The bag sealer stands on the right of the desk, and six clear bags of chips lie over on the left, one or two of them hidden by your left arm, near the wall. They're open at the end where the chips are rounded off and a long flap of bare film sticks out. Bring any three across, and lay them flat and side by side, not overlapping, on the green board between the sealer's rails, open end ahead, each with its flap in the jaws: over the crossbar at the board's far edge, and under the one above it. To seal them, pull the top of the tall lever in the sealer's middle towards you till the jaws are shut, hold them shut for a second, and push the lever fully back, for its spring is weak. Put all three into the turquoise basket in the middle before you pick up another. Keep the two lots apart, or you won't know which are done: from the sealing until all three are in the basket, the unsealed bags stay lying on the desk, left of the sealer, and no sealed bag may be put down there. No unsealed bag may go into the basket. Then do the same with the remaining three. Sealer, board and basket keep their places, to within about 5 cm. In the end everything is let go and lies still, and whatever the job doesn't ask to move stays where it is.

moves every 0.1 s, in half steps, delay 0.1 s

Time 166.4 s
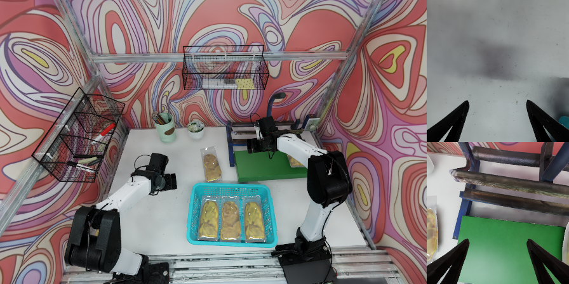C549 R547695407490585552598500519092 L436704360491590543598502518092

R442552486487502495500 L458500476514504499500
R454548487489504494500 L462502477512504497500
R443546482488502492500 L462500474512502499500
R442544478488502492500 L464498477514504499500
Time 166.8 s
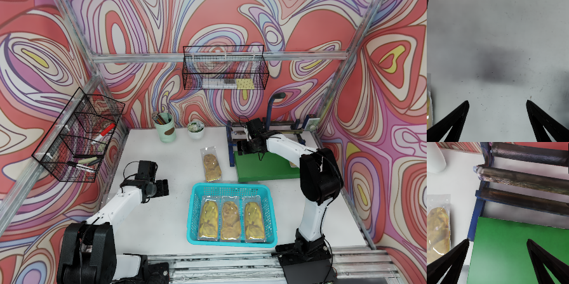C549 R537697406488585551598501521092 L430705356491589545598502517092

R453540483490502492500 L471500478512504499500
R446540479488502492500 L468498476512502499500
R445540475488502490500 L469496478514502499500
R455538479490504490500 L473498479514502499500
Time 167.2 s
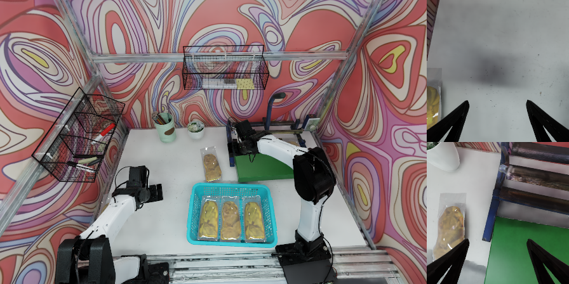C549 R526697405486585550597502523092 L424705351490587548598502518092

R447540473490502490500 L473496479514502499500
R447542471490502490500 L475496481514504499500
R456542475490502490500 L478496482512502499500
R449548470490502490500 L478494482512502499500
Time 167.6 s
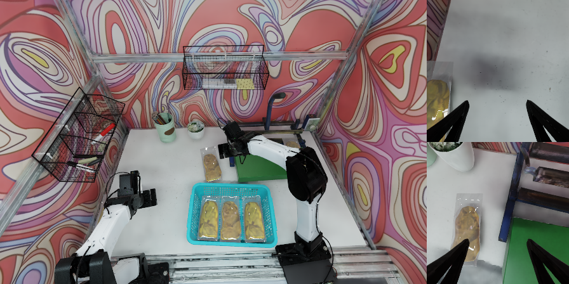C549 R515697402485585550597503525092 L419705346489585551598501519092

R446552469491502488500 L480494482512502499500
R451552472491502488500 L480496482510502500500
R446556469491502488500 L482496481510502500500
R447560471493502487500 L484496481508502500500
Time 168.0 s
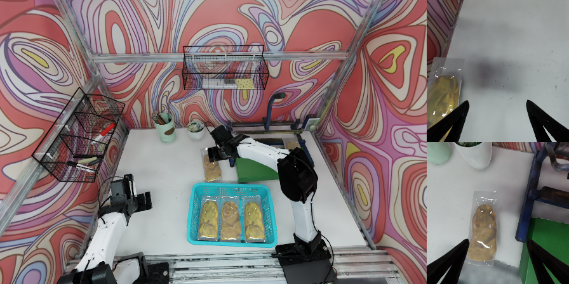C549 R503698398483585549596503528092 L414704343487583554598502520092

R451560474493502487500 L485500479508502498500
R475556479493504487500 L483500477508502498500
R499550488493506487500 L480500474508502498500
R518542496495506487500 L478500474506502499500
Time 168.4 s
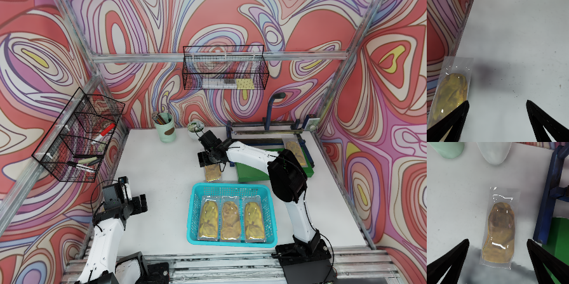C549 R493700394481586548595504530092 L410703340486581557597502522092

R520540500495506487500 L480498474506504499500
R520540500495506487500 L481500478506504499500
R518540498495504487500 L481502478506504499500
R516538499494504489500 L482504481506504499500
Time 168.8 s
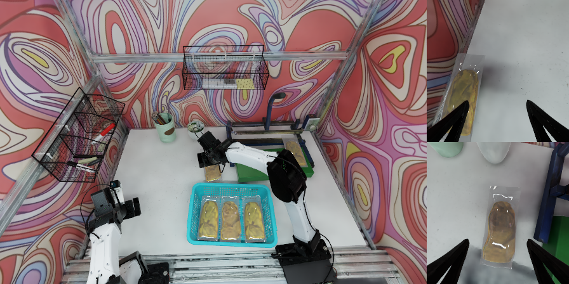C549 R493701393483586548596502529092 L405701336483579558597502525092

R512528497496502491500 L482504483505506497500
R508512498 L481506486505506497500
R504500501 L479506486506506499500
R500496502 L475508489506506499500
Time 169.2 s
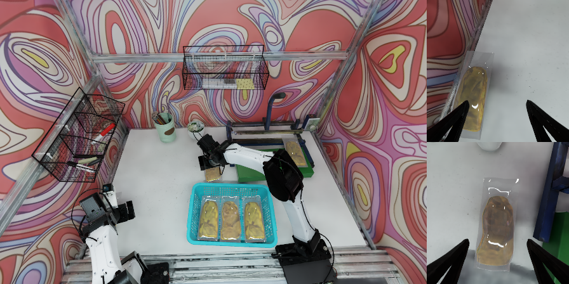C549 R495706393488588546596498528092 L399701333482579559596502526092

L474508491508506498500
L470510492508506498500
L467506497508506500500
L463502500511506502500
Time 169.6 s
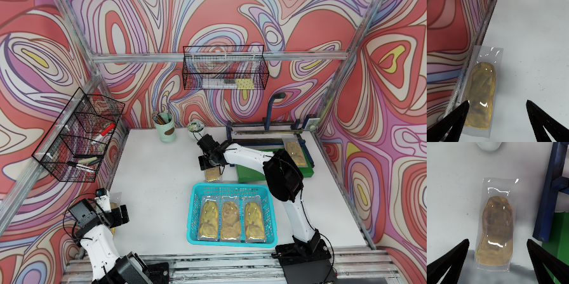C549 R495706393488588547596498528092 L394704329483580558596500528092

L462498504511508506500
L463492508514508507500
L468488513514508507500
L470484515514506507500
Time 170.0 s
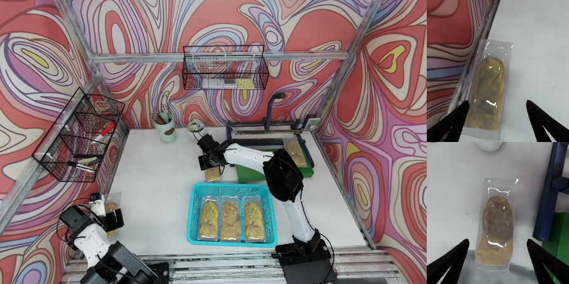C549 R495706393488588547596498528092 L389707326484581557596499528092

L472482514514506507500
L472482512512504508500
L474484512512504508500
L474486512511504506500
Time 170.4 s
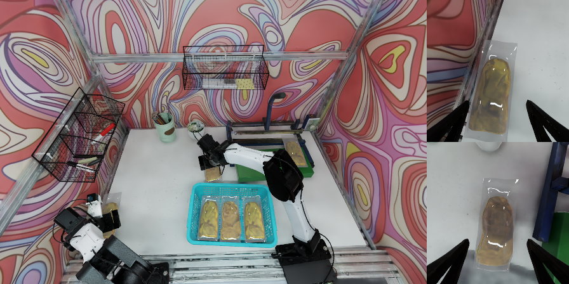C549 R495706393488588547596498528092 L386707326484580558596499527092

L478486511511502506500
L482484512511502506500
L486482513511504506500
L488482513511502506500
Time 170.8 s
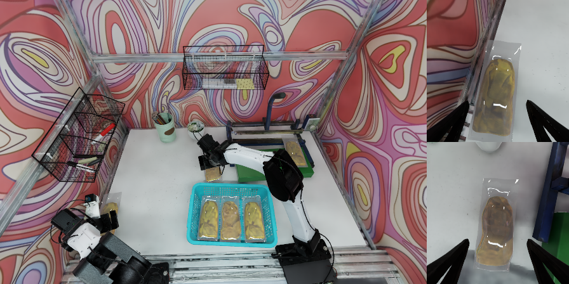C549 R495706393488588547596498528092 L384708326484580558596499527092

L490484512511502504500
L490484512511502504500
L492486510509502504500
L493490508507502503500
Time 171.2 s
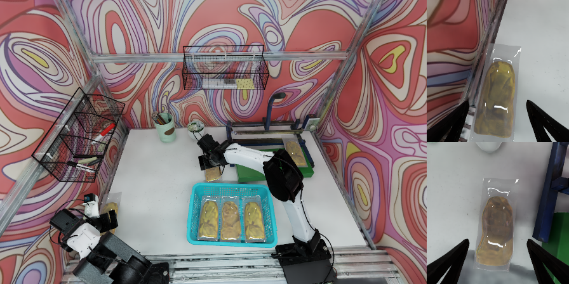C549 R495706393488588547596498528092 L384707327484578560596500527092

L497494505
L498496502
hold
hold
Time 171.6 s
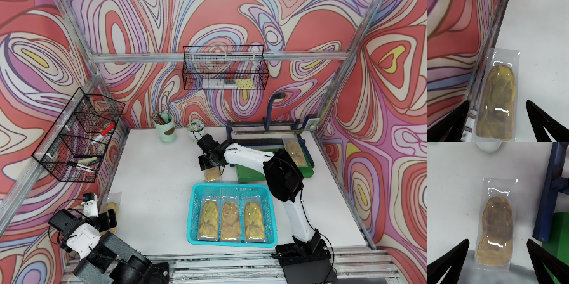C549 R495706393488588547596498528092 L383705328483576563597500526092

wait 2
R498512502500506502500 L500514500
R497526503500512502500 L498526502
R495544505500516502500 L499544506
R497562507500516498500 L503558505
R499572504497514497500 L507558503
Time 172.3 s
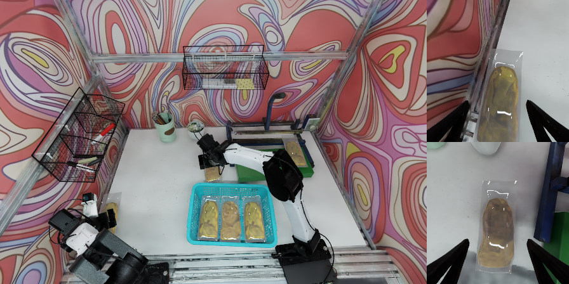C549 R494706394488587548597500524092 L382708328483576563597500526092

R501572504497510495500 L505548503
R500560502499508496500 L501538506
R502552502 L503534505
R502548500 L507534503
